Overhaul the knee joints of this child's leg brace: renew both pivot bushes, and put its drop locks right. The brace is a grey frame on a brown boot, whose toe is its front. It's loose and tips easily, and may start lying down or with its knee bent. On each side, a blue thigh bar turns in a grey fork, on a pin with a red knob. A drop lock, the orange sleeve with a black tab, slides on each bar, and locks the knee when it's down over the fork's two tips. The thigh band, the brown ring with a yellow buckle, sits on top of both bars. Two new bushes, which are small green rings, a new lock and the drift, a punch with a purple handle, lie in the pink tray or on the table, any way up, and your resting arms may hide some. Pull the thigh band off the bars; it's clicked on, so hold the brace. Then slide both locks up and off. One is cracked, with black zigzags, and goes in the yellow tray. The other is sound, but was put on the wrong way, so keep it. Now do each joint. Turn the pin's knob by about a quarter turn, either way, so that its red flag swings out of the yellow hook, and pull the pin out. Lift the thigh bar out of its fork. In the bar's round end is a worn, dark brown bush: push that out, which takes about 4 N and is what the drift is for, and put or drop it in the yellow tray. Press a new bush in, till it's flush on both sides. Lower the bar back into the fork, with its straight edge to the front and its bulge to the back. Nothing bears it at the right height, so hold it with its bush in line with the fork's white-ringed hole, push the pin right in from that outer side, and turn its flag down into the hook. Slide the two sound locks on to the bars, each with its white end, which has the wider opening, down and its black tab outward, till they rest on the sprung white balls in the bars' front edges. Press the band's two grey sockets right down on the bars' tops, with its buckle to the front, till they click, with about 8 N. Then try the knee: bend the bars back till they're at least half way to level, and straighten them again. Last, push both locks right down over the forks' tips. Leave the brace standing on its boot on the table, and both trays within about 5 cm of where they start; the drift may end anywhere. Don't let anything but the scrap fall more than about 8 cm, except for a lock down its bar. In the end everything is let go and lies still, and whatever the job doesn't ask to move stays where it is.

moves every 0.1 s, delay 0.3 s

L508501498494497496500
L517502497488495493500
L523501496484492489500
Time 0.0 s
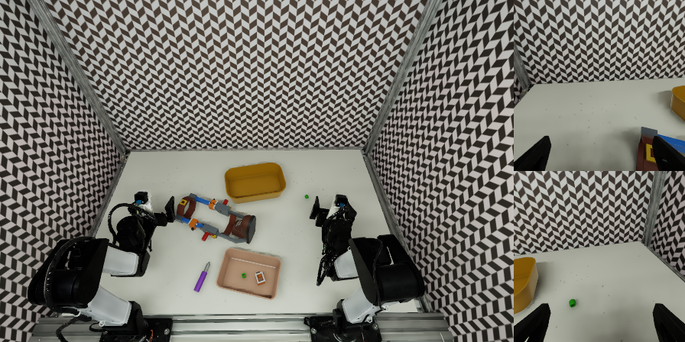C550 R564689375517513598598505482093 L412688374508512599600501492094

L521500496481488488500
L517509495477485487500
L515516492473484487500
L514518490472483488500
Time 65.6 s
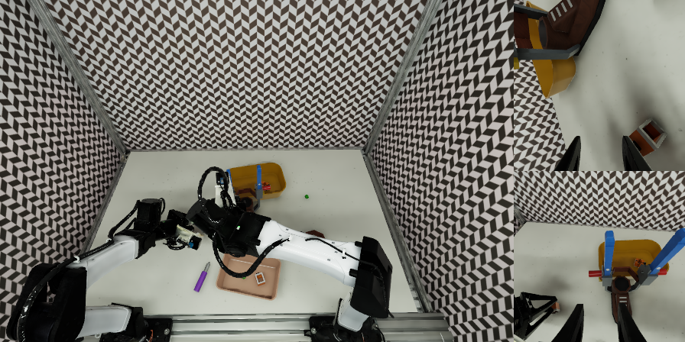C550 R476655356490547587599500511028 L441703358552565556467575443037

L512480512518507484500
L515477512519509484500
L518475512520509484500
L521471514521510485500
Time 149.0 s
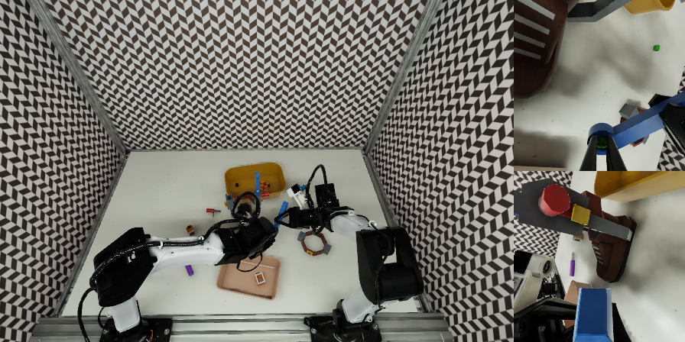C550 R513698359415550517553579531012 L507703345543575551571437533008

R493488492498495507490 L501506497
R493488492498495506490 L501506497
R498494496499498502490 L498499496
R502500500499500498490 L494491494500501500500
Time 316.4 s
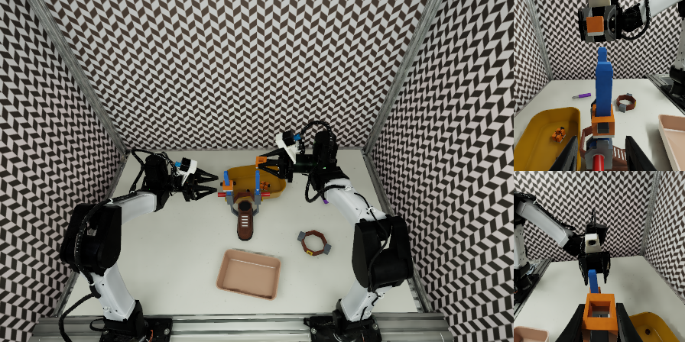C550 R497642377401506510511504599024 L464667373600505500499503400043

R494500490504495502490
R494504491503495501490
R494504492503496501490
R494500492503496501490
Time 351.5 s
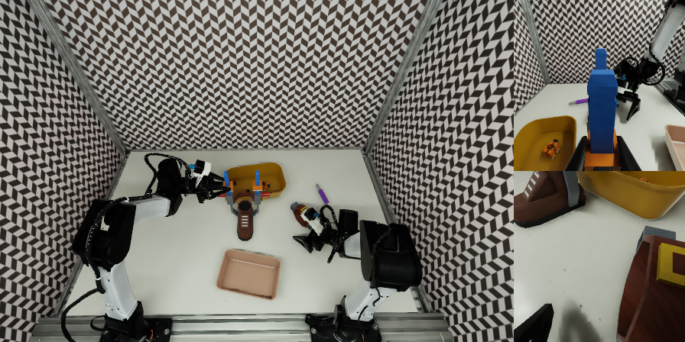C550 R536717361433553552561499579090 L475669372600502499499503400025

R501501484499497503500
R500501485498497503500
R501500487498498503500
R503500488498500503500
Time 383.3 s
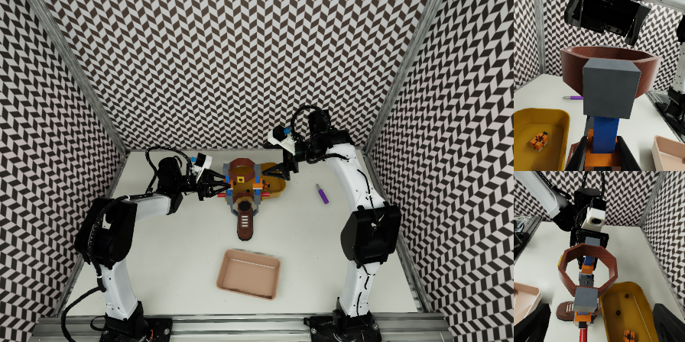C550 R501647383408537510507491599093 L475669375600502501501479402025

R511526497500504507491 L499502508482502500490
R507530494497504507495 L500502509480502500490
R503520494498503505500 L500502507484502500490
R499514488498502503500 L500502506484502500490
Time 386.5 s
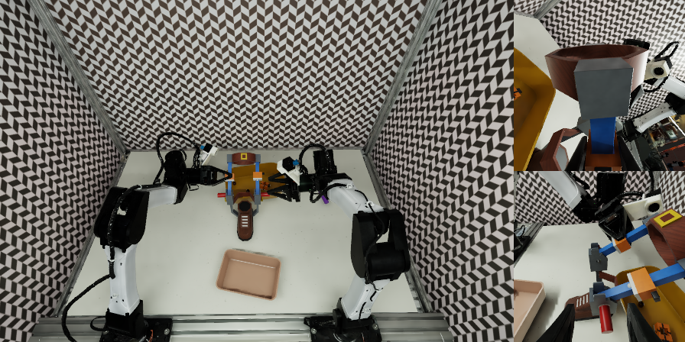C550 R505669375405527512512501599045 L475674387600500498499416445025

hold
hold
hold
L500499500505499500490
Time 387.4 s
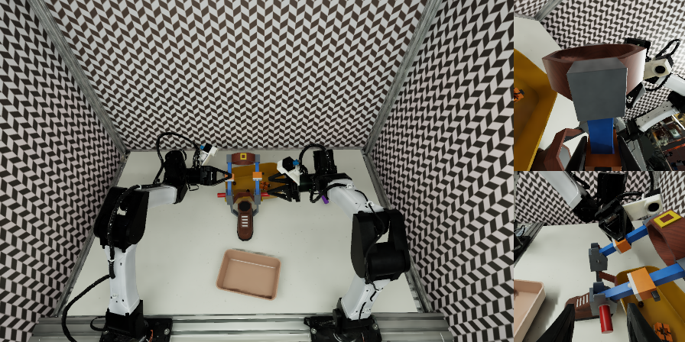C550 R505669375405527512512501599045 L474674387600501498499418442025

L501492488527499500490
L501492487527498500490
L501493487527498500490
L501494487527498500490
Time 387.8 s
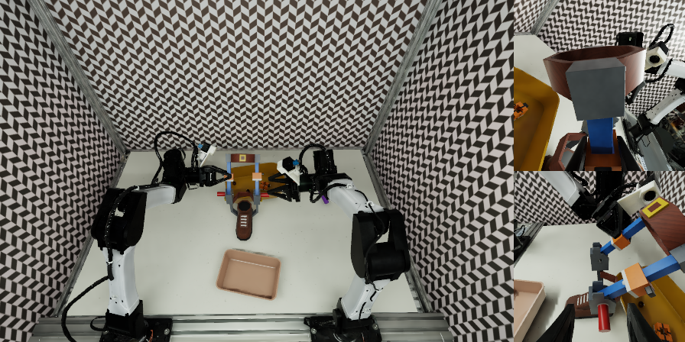C550 R505669375405527512512501599045 L474672386600501497498432426025

L501494487526498500490
L501494486526498500490
L501495486526498500490
L501496486527498500490
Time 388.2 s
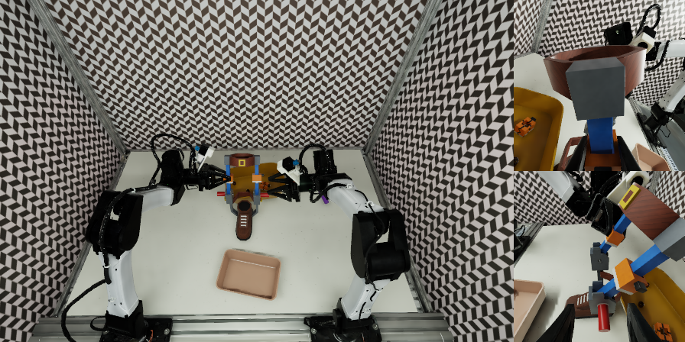C550 R505669375405527512512501599045 L474670382600502497498453412025

L501496486527498500490
L501497486526498500490
L502497490519497500490
L502498491517497500490
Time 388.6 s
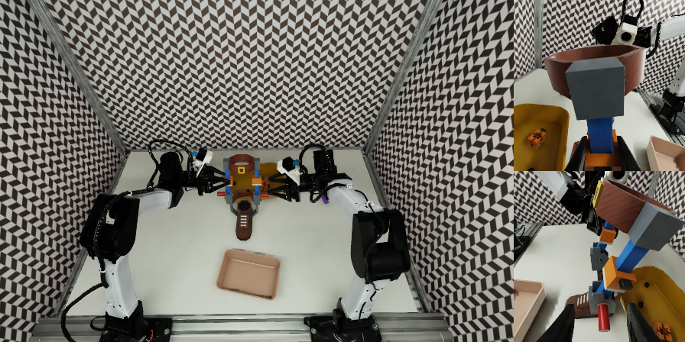C550 R505669375405527512512501599045 L474669378600502497498476403025

L501498491515497500490
L501498490515498500490
L501499490511498500490
L502499489508498500490
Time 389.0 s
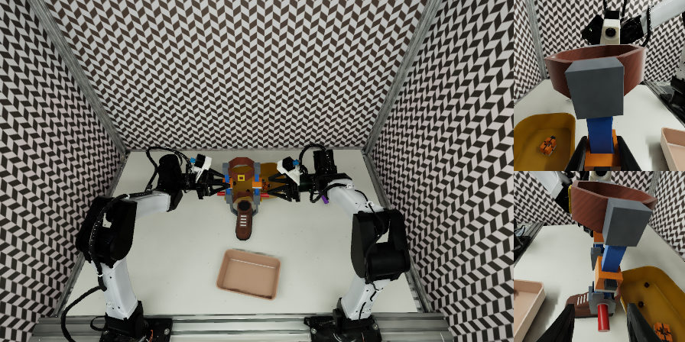C550 R505669375405527512512501599045 L474669375600503498498495400025

L501499490505498500490
L502499491503499500490
L502499493
L502500493
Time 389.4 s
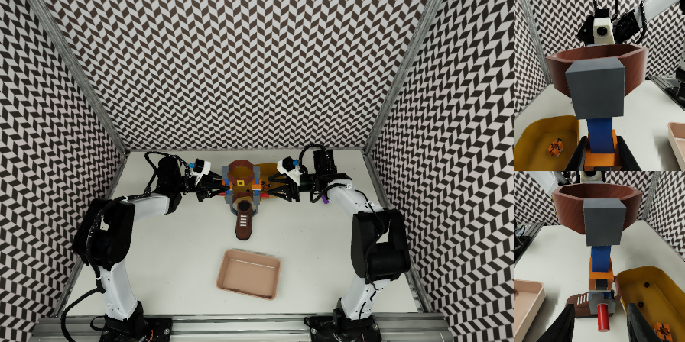C550 R505669375405527512512501599045 L474669373600503499499505400025

L502500493
L502499493
L502499494
L502500495
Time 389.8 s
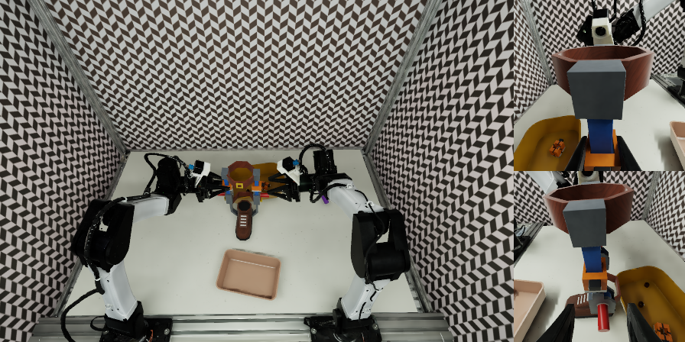C550 R505669375405527512512501599045 L474669373600503500500507400025

L502500495
L502500496
L501500497
L501500497
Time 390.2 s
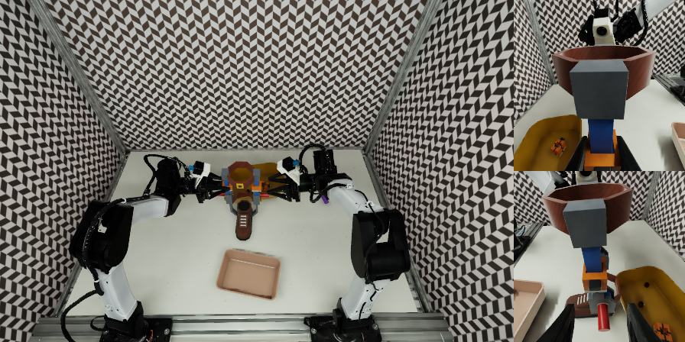C550 R505669375405527512512501599045 L474669373600504502502508400025

L500500498
L500500498
L500500498
hold
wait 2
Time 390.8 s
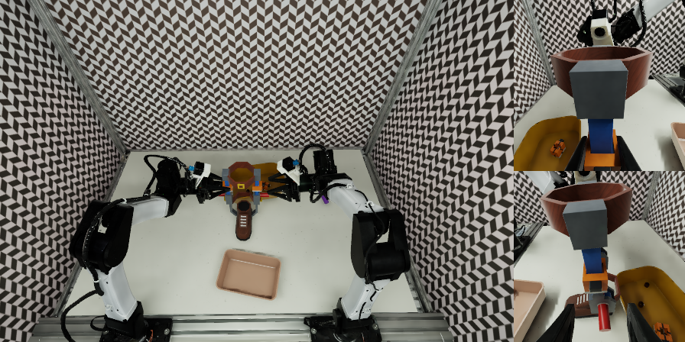C550 R505669375405527512512501599045 L474669372600503502501508400025

hold
hold
hold
R491499500500498500500 L500501500496500500490
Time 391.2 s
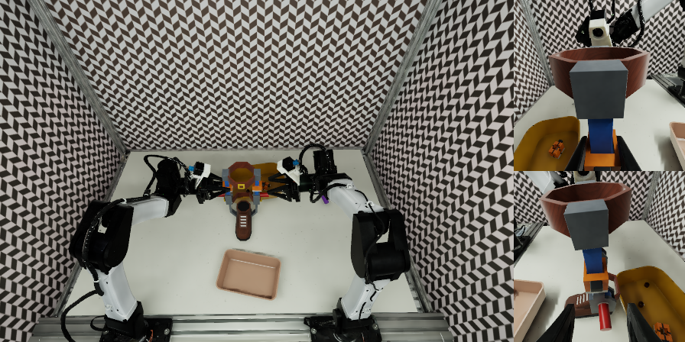C550 R505669375405527512512501599045 L474668372600503501500508400025

R483499500501496501500 L500501501493500500490
R475498500501494501500 L500501501494500500490
R472499502501493500500 L500501501496500500490
R473500505501494500500
R475503507501494500500
R484506506499497500500
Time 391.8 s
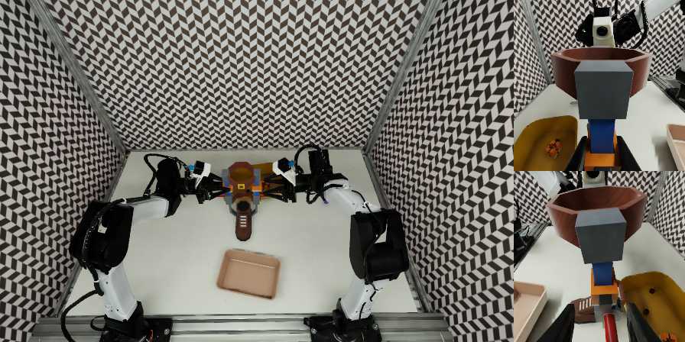C550 R500668373404527508508500600045 L474668371600503500500505400025

R491506508
R496505508
R497505508
R497505507499500499460
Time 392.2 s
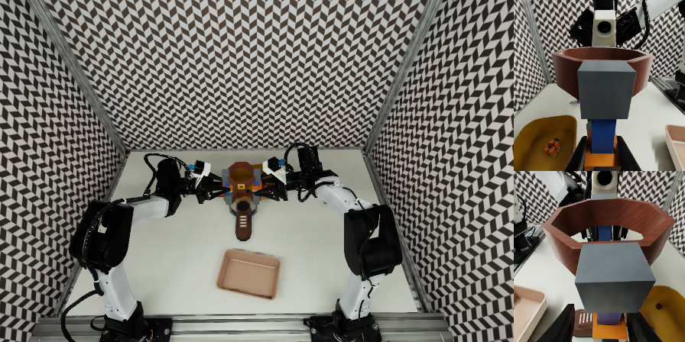C550 R493667373404526502502498600045 L474668371600503500500503400025

R497505507499500499460
R497505505499500499476
R498505502499500499477
R499504501499500499477
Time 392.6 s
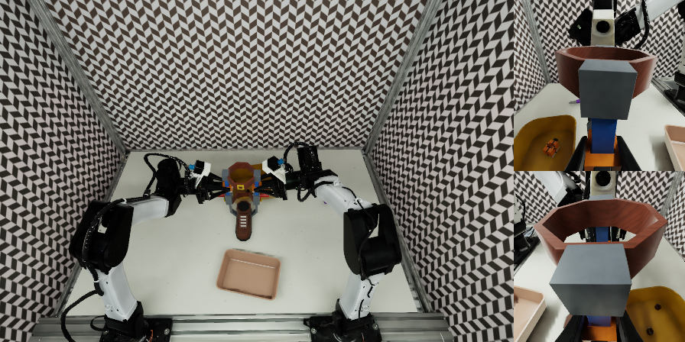C550 R493667374403526502502498600025 L474668371600503500500503400025

R499503501499500499477
R499502500
hold
R499505500 L500504501
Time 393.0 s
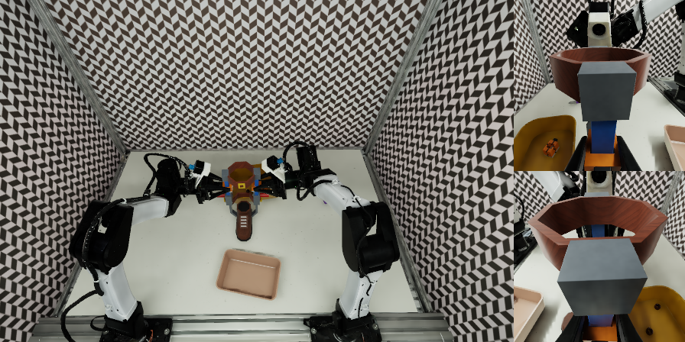C550 R493668375404526502502499600024 L474668371600503500500502400025

R499509500 L500508501
R499513500 L500511501
R499515500 L500515501
R499518499 L500518501
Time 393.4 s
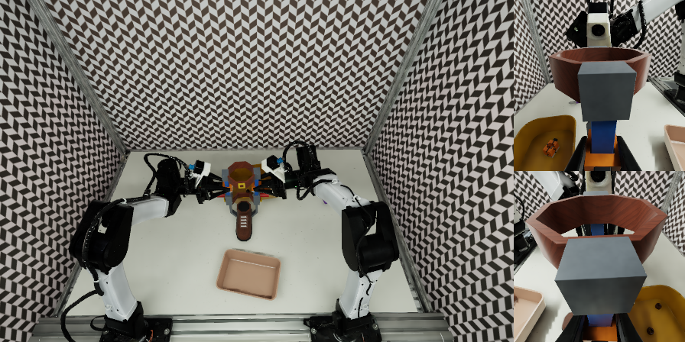C550 R493668375404526502502500600024 L474668371600503500500503400025

R499519499 L500521501
R499518499 L500525501496499501490
R499517500 L501527500495499501490
R500519501501501499490 L501529500492498502490
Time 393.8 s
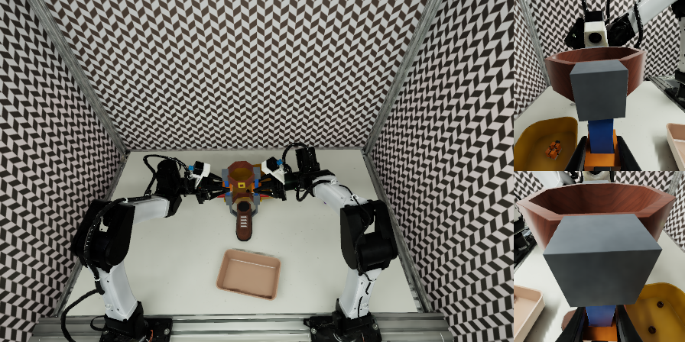C550 R493671375404527502502501600024 L474669371600502499499507400025

R501520501499502497490 L501532501489498503490
R502522501498503496490 L501534501486498504490
R503526502496504494490 L501535500485498504490
R503530502495505493490 L501533500486498504490
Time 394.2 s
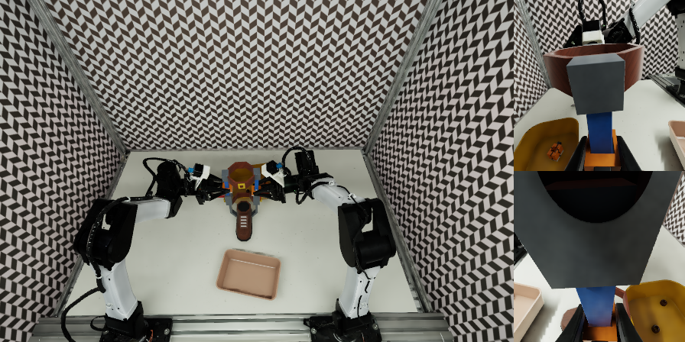C550 R493674375403526501501501600024 L474670371600501499498510400025

R504534502494505492490 L501532499486498504490
R504533501494505492490 L501531499486498504490
R504533501494505492490 L501531499487498504490
R504533501494505492490 L501530499487498503490
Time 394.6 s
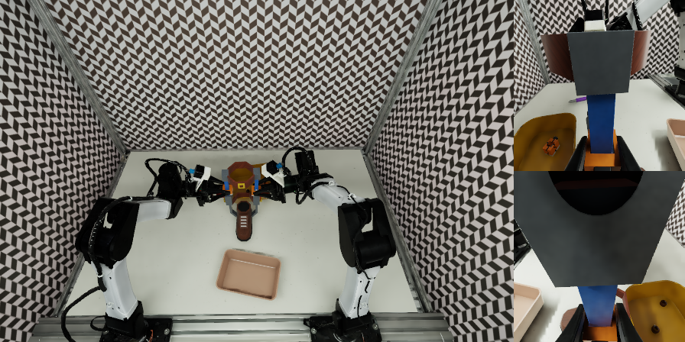C550 R493674375403526501501501600024 L474673371600502499498505400025

R504533501494505492490 L501530499487498503490
R503526501496504494490 L501525499490498503490
R502520500498503496490 L502519500492498502490
R501515500499502498490 L502515500494498502490
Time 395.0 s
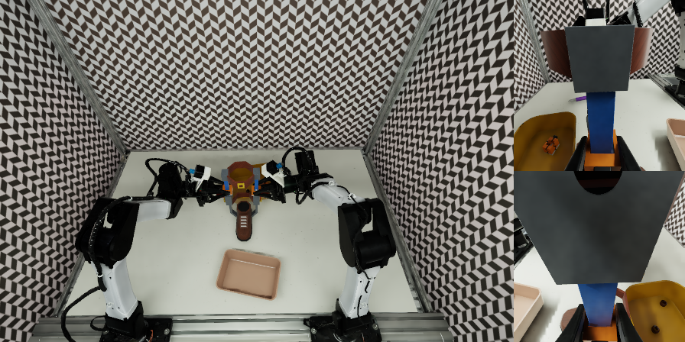C550 R493674375403526501501501600024 L474673372600502499499505400025

R500510500501501499490 L502511500496498501490
R500509500501501499522 L502510500497498501522
R500508500501501499522 L502509500497498501522
R500508500501501499519 L502509500497498501519
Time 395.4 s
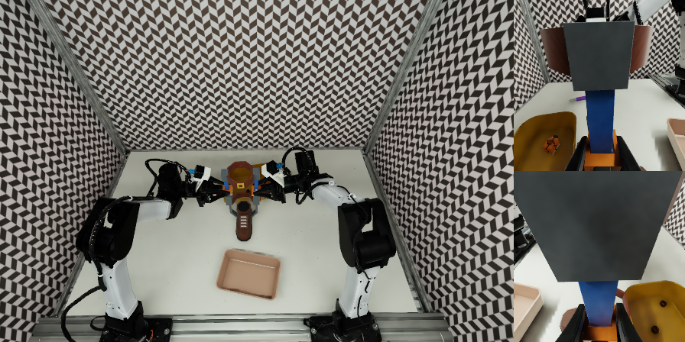C550 R493674375403526501501500600024 L474673372600502499499505400025

R502506500 L499509502497498501500
R515504501500504500500 L485509505496494501500
R527504502500507500500 L474509506495491501500
R525503501500507500500 L475508505496491501500
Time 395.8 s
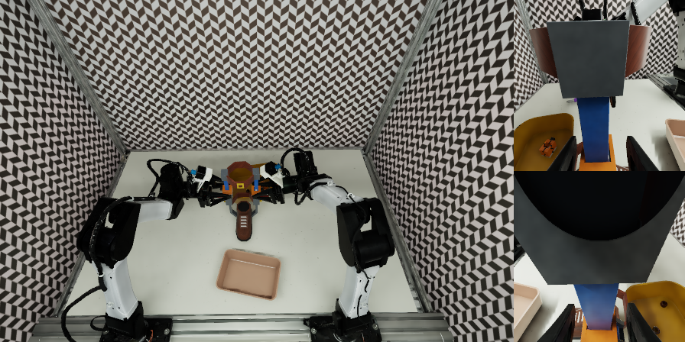C550 R492675375404526501501500600044 L475673371600502498498505400045

R529495502502508500500 L472500505498490501500
R527486501505507501500 L476491503501491500500
R526483499506507501500 L476489502501491500500
R524484499505507501500 L478491504501492500500
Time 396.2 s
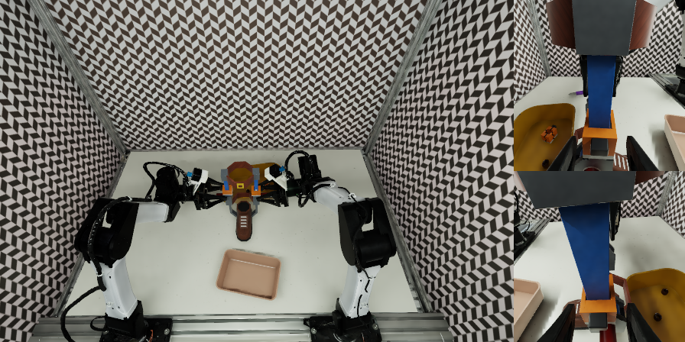C550 R495679375404528503504504600044 L471677371600503501501500400045

R520486499505506500500 L481494504501492500500
R517488499504505500500 L484495503501493500500
R517488499504505500500 L485494502501494500500
R517489498503505500500 L485492502501493500500
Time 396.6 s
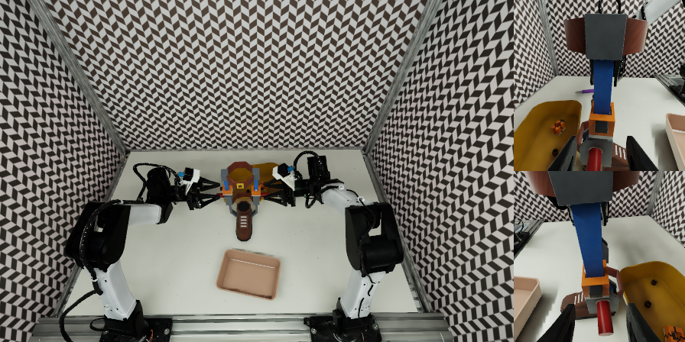C550 R502678375404527509511503599044 L465675371600503507507501400045

R517490498503505500500 L484492502501493500500
R517490498503504500500 L484493502501493500500
R514491498503504500500 L487494503501494500500
R511492497502503500500 L491496503500495500500
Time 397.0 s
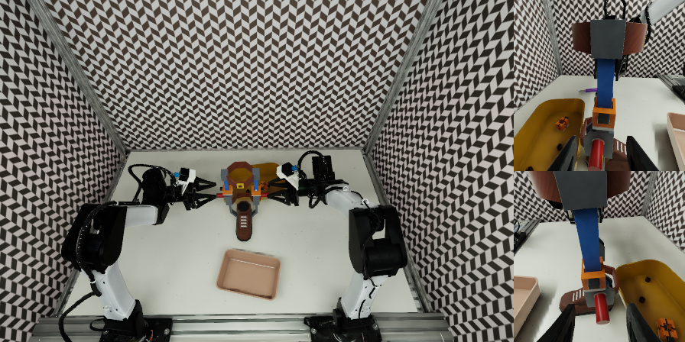C550 R505676376405527513514501599044 L462674371599503510510501401045

R509493496502502501500 L493497502500496500500
R508493496502502501500 L493497502500496500500
R508493496502502501500 L493497502500496500500
R508492497503502501500 L494497502500496500500
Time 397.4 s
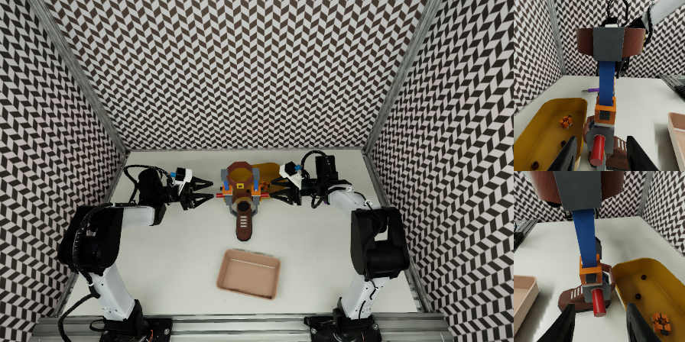C550 R507675376405527515516500599044 L460674371599503512512502401045

R506491498503502501500 L495497502500496500500
R503493499 L497498502
R501498499 L498499502
L499500502
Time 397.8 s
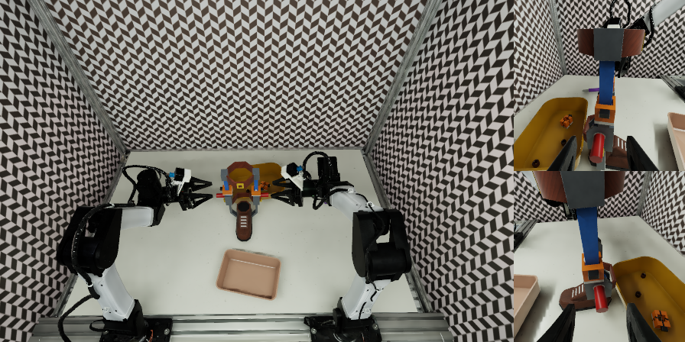C550 R509675376405527517517500598044 L459673371599503514513502401045

hold
hold
hold
hold
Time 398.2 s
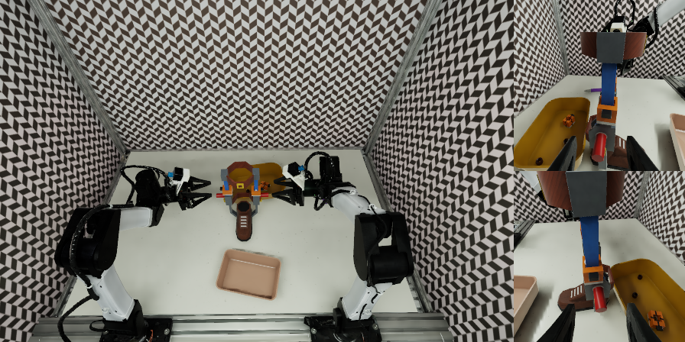C550 R509673375405526518518498598044 L458673371599503516516502401045

R490503499499496500500 L510502499500504500500
R480506498498493500500 L520503499499507500500
R471508498498490500500 L527504499499509500500
R466509498497488500500 L531506501499510501500
R468508497498489500500 L528511503497509501500
R472505497498490500500 L526513503497508501500
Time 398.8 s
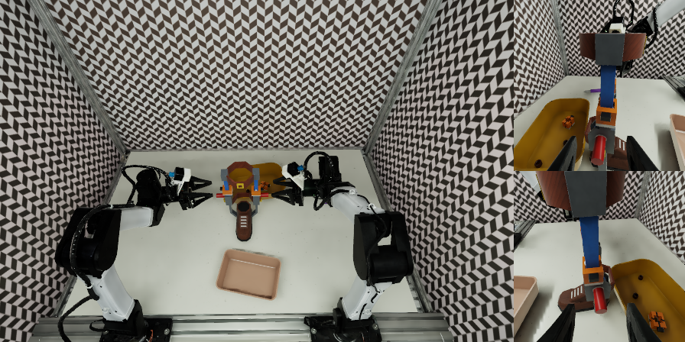C550 R507674376405526516516498599044 L460672371599503514514503401045

R474503497499491500500 L524512502498508501500
R475503498500492500500 L523511502499508501500
R481503498499494500500 L516509502499506500500
R488504498499496500500 L510510502499504500500
